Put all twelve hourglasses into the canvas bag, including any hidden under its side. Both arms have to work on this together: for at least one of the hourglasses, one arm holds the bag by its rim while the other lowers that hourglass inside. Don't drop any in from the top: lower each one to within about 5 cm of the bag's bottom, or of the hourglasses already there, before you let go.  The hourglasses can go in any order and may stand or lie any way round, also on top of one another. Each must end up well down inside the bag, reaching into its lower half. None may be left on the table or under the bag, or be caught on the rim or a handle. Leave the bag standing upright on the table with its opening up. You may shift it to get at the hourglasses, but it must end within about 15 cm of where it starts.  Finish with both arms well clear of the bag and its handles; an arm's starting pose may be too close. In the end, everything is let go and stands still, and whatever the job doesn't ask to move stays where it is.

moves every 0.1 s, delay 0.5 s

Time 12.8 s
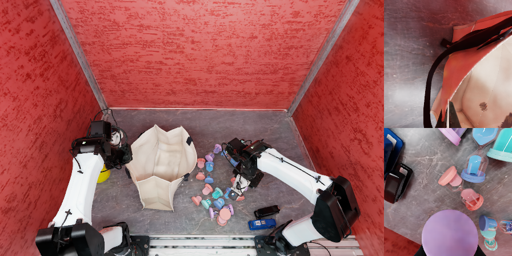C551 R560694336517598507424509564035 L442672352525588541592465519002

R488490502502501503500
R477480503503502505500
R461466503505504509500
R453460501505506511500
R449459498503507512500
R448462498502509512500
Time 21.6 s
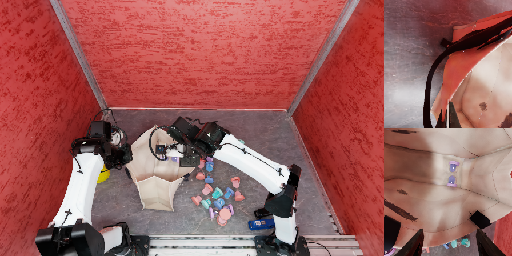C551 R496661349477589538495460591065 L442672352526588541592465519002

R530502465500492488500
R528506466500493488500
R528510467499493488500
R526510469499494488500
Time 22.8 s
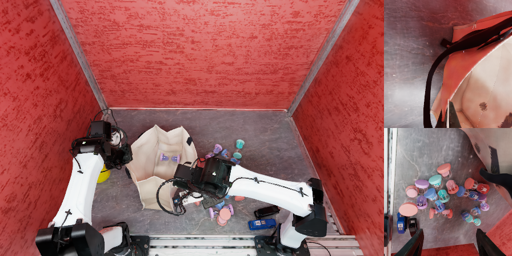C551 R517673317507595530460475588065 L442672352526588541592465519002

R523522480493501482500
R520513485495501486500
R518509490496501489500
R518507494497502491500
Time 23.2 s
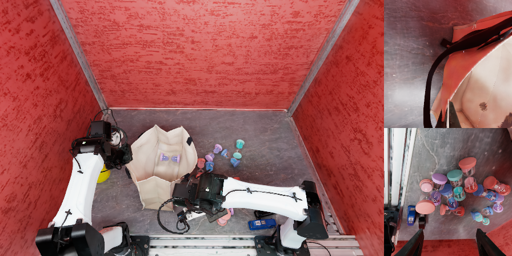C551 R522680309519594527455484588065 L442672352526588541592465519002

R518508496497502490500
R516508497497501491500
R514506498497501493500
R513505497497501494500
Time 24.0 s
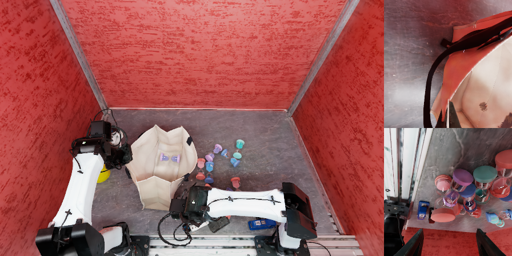C551 R529692304538590522454498589065 L442672352526588541592465519002

R509499498498501496500
R508497498498500496500
R508496497498500496500
R509496497498500496500
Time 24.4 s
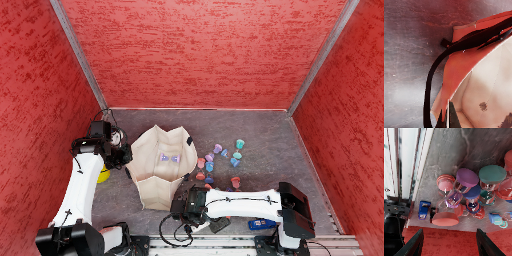C551 R530694304541589521454500589065 L442672352526588541592465519002

R509496497498500496500
R508496498498500496500
R508496498498500497500
R506497499
R504498499
R502498499
hold
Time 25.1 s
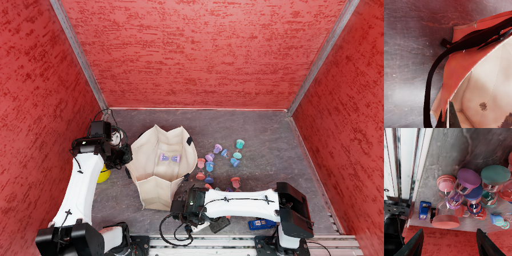C551 R531695304542588520455501589065 L442672352526588541592465519002

hold
hold
hold
R504511504501501501500
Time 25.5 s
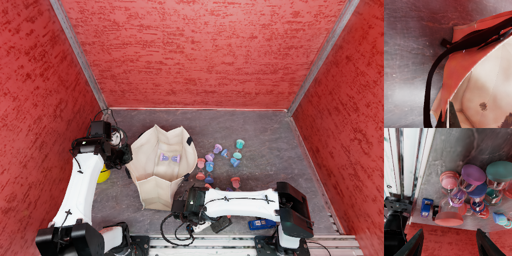C551 R532695304544588519456503590065 L442672352526588541592465519002

R509524507502503501500
R510528509502503502500
R503526509502502505500
R495517508503501508495
R491510507503500508495
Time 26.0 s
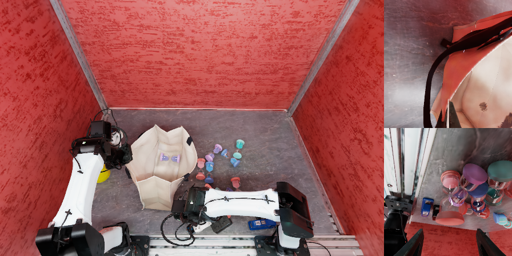C551 R533695304545587519455504589065 L442672352526588541592465519002

R491506506503499507492
R492504506502499506492
R495504505502499505492
R495503505502500504492
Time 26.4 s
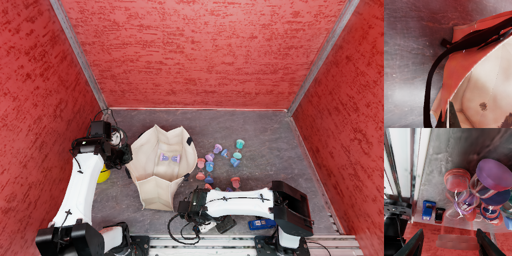C551 R539703304550585516459507591065 L442672352526588541592465519002

R492494503502500504492
R489485501502500503492
R486473500502500503492
R486463500502500503492
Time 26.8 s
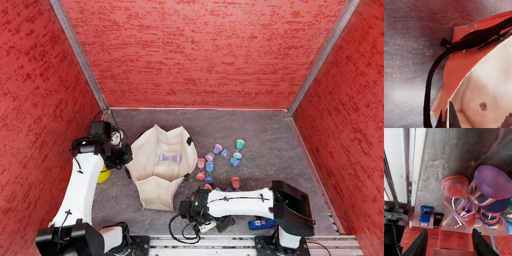C551 R539705305547587516458505591054 L442672352525588541592465519002

R488455504505499507492
R490449507507497510495
R492447513509496513495
R492447517511495515506
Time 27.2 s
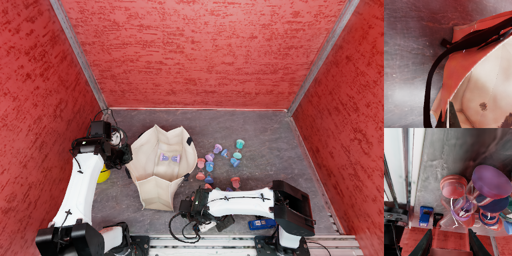C551 R538704305546587516458505591043 L442672352525588541592465519002

R493455519511495513500
R493462519510496512500
R494475516508498508500
R494484512506499506500
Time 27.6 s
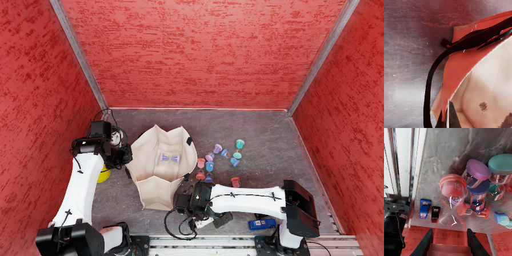C551 R534692306539590519457499590042 L442672352525588541592465519002

R495490508505499504500
R494492507504499504500
R494492506504499504500
R494492506504500504500
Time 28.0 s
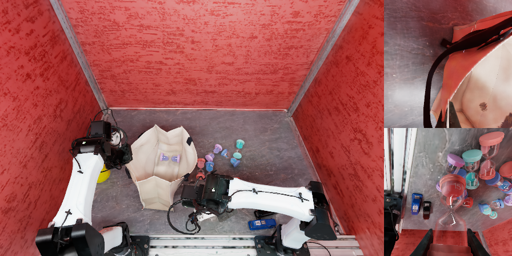C551 R532680310526593527455487588042 L442672352525588541592465519002

R494492506504500504500
R495494504503500504500
R497497503502500503500
R497499501
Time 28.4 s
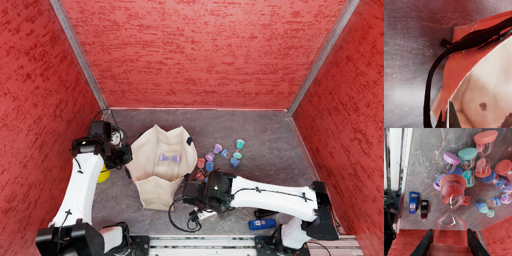C551 R532679311526592528454486588042 L442672352525588541592465519002

R497501501
R498502500
R498501500
hold
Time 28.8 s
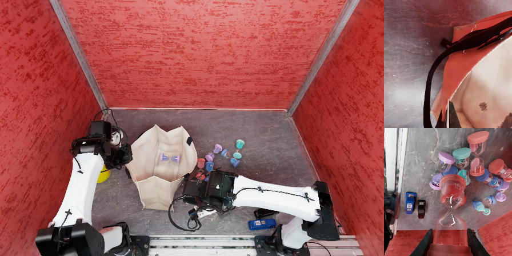C551 R531677312523592531454482587042 L442672352525588541592465519002

hold
hold
R497489506501500504500
R494477512503500508500
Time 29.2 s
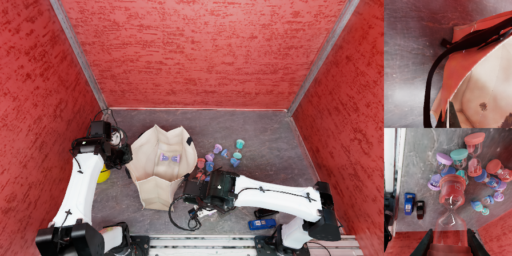C551 R531677312522592532454481587042 L442672352525588541592465519002

R489458522506500515500
R487445527508500519500
R485438531509500521500
R484438532509500521500
R478448534507501520500
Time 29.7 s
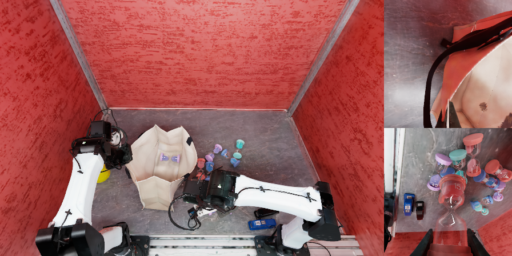C551 R530675313520592532455480587042 L442672352525588541592465519002

R472456536505501519500
R464477535501501516500
R457496532498501513500
R458507525496500511500
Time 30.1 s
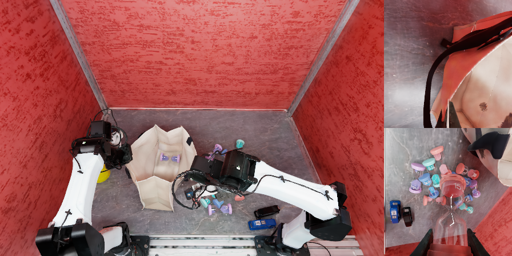C551 R524658323500592540464463586042 L442672352525588541592465519002

R456512523496499511500
R455513523496500512500
R457513523497500512500
R456518523496500511500
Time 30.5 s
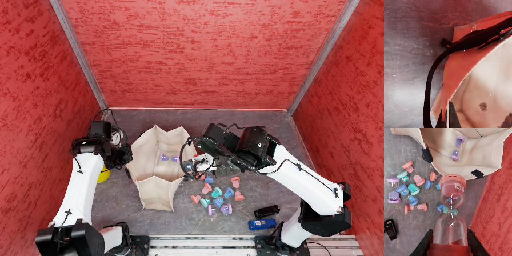C551 R519643335484587547476451584042 L442672352525588541592465519002

R456522523495500511500
R458521521496501511500
R458525521495501511500
R459527520495501511500
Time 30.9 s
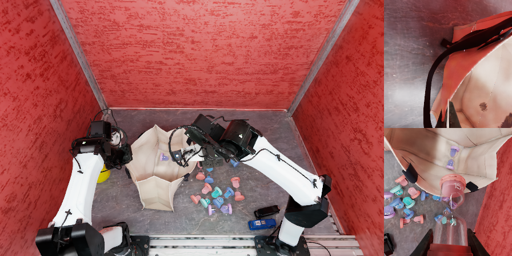C551 R509647342480588544481453586042 L442672352525588541592465519002

R461526519495501510500
R462530519495501510500
R462533518495500509500
R464531517495500509500
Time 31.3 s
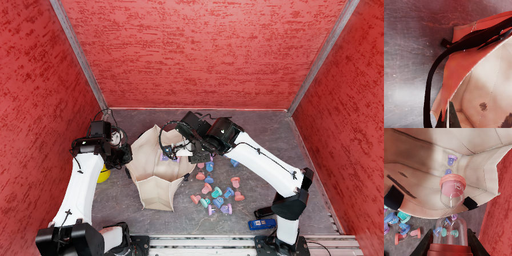C551 R501654349477588541484455588042 L442672352525588541592465519002

R466536516495500509500
R467540515494500508500
R470538513495500508500
R471543513494500508500
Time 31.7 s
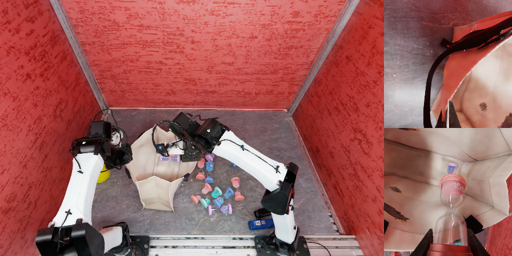C551 R493663354474589537488459590042 L442672352525588541592465519002

R473547512494500507500
R474545511494499507500
R475547511494499507500
R477546510494499508500
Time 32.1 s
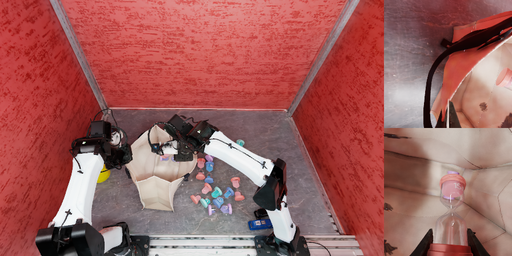C551 R487672359471589534490462592042 L442672352525588541592465519002

R478543508495499508500
R481534506496499507500
R482528505496499507500
R483524504496499506500
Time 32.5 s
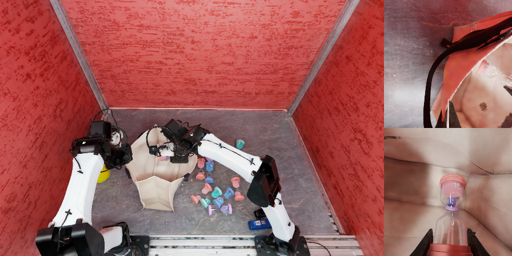C551 R482684362469590530491466594042 L442672352525588541592465519002

R485525503496499506500
R488526502496499505500
R489525501496499504500
R489523500496499504500
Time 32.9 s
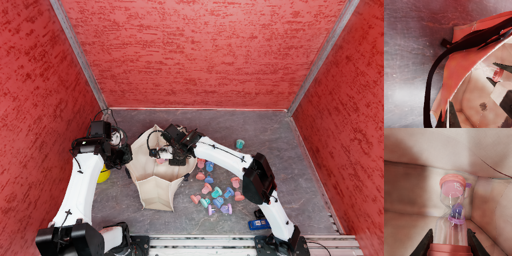C551 R480695364467591527492469595042 L442672352525588541592465519002

R489522500496499504500
R490522500496499504500
R490522500496499504500
R491520499496499503500
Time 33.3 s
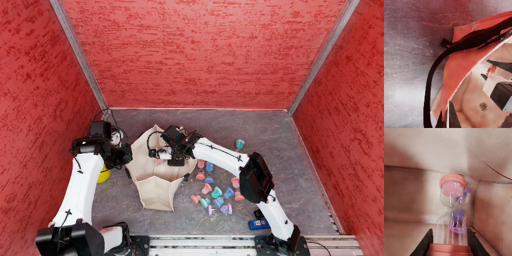C551 R478699366465590526493470595042 L442672352525588541592465519002

R492518498497499503500
R493515498497499503500
R493513498497499503500
R492512498497500503500
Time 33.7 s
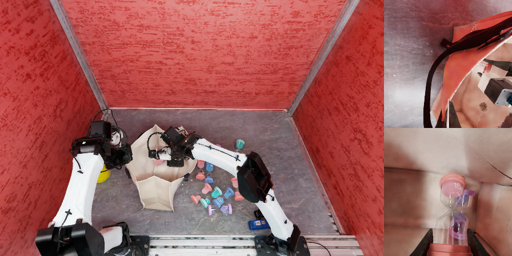C551 R477702366464590525493471595042 L442672352525588541592465519002

R492512498497500503500
R494511498497500503500
R496509498
R498505498
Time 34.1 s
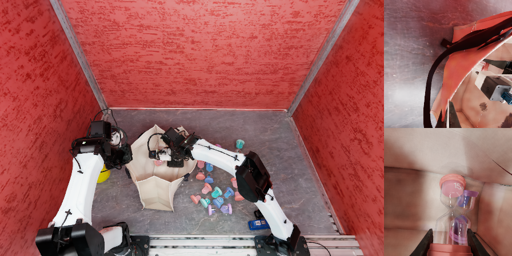C551 R477703366464590525493471595042 L442672352525588541592465519002

hold
hold
hold
hold
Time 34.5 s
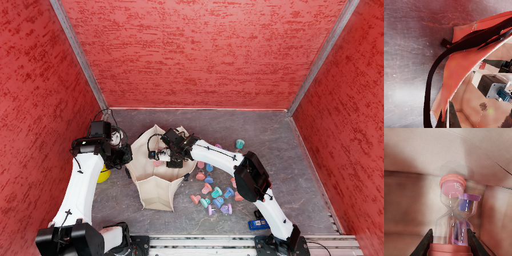C551 R476706366462590523493473596042 L442672352525588541592465519002

hold
hold
hold
hold
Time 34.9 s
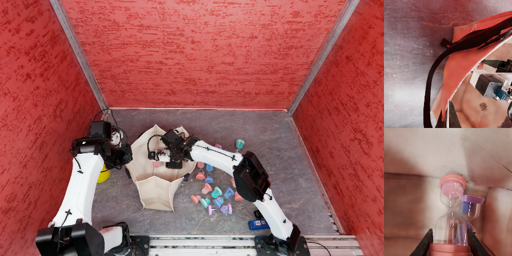C551 R475706366461589522494474596042 L442672352525588541592465519002

R501498500500500499514
R502498500500500499514
R502491499501499499509
R503484498502498499500
R505468495503496498500
R507451493505494498500
R511427491507492499500
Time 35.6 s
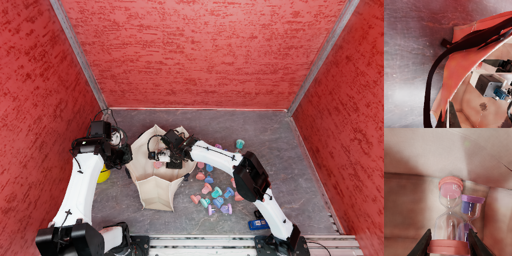C551 R475707366461589522494474596050 L442672352525588541592465519002

R515409490509490500500
R514424492508492500500
R521427491509491499500
R529434489508490496500
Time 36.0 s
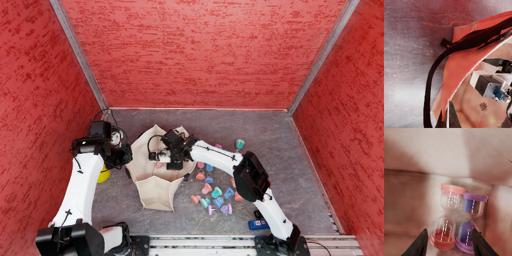C551 R476706365463591521492475596055 L442672352525588541592465519002

R540433490508487494500
R548424494509486495500
R541440495507489496500
R541454494506488495500
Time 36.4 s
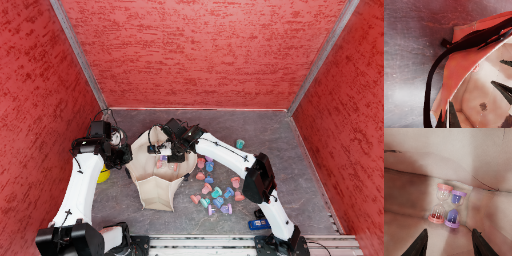C551 R477686364459588524486468594055 L442672352525588541592465519002

R540470492504487493500
R542475493503485492500
R544479498503484493500
R548481503503484494500
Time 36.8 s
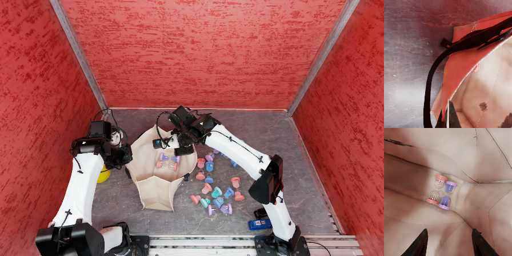C551 R486668364459588526476462589055 L442672352525588541592465519002

R546487503502484493500
R542498502501484492500
R538508502500483491500
R534512502499484491500
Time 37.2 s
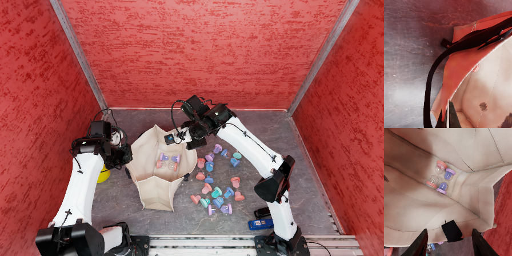C551 R497661365462589525465462585055 L442672352525588541592465519002

R533516503499484491500
R531520505499485491500
R528525504497486491500
R524527506498486491500
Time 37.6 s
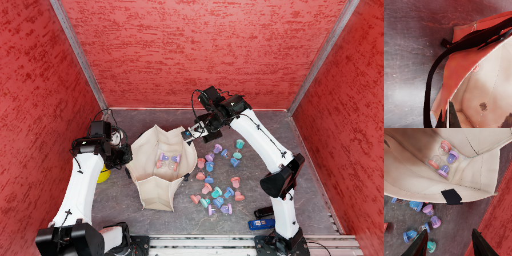C551 R511660371466591522454463581055 L442672352525588541592465519002

R521530509498487491500
R518537509497488490500
R516544509496489489500
R515547509497490488500
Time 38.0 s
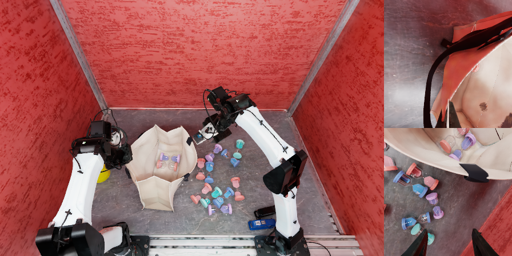C551 R522667375472594517442469575055 L442672352525588541592465519002

R514544508497491489500
R511544508498492489500
R509543508499493490500
R507542506499494490500
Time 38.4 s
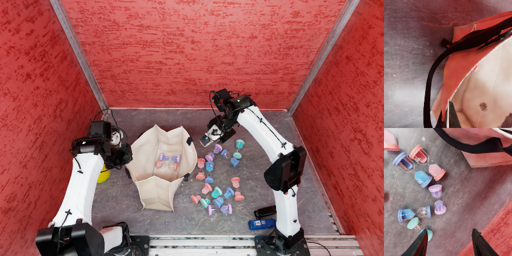C551 R528675379476596513433474570055 L442672352525588541592465519002

R506533504499495492500
R504527503499496494500
R504523501499497495500
R503522498498497496500
